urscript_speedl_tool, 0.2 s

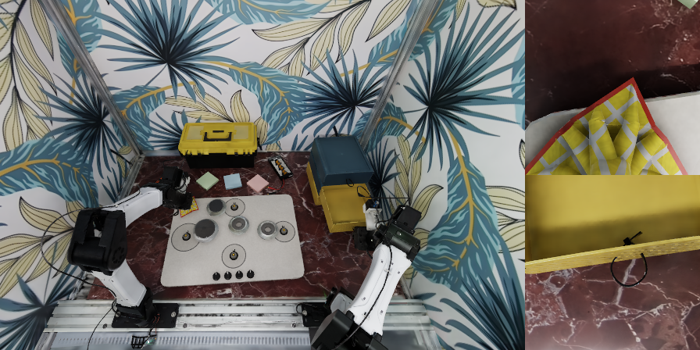R 335 707 311, 3 87 49, 100 -1 -4, 51. L -312 832 508, 4 92 39, 99 0 -10, 18. Camera 888, 1 78 62, 100 -1 0

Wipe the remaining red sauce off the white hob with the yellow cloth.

speedl(in_tool([0.000, 0.000, 0.000, 0.00, 0.00, 0.00]), a=5) # right
rq_move(114) # right
speedl(in_tool([0.028, 0.003, -0.098, -0.01, -0.04, -0.01]), a=5) # left
rq_move(225) # left
